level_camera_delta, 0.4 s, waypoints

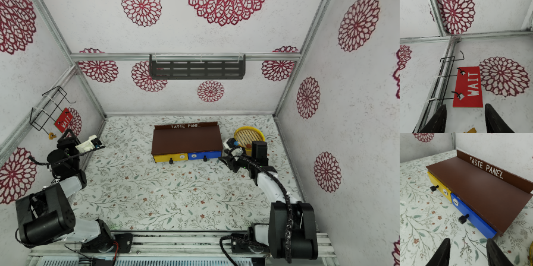R 102 721 468, -72 40 56, 61 -1 79, 41. L -576 632 520, -36 -8 93, -10 99 5, 46. Camera 894, -1 77 64, 100 1 0

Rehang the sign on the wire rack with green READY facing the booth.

R500500500500500500501 L476492533501453493532
